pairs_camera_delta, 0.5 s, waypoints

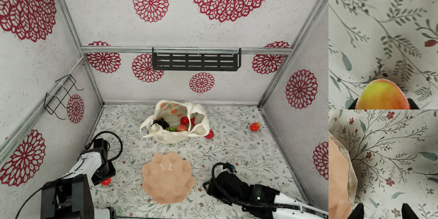R 199 344 698, -38 26 89, 82 55 19, 44. L -293 335 780, -17 67 72, 81 -32 49, 49. Camera 818, -1 -70 -71

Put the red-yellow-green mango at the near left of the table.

R: position x=-6 y=-17 z=-3 rotation rx=+2.8 ry=+0.3 rz=+2.6 grip=+1 | L: position x=+1 y=-1 z=+10 rotation rx=+2.4 ry=+1.4 rz=+0.7 grip=-40
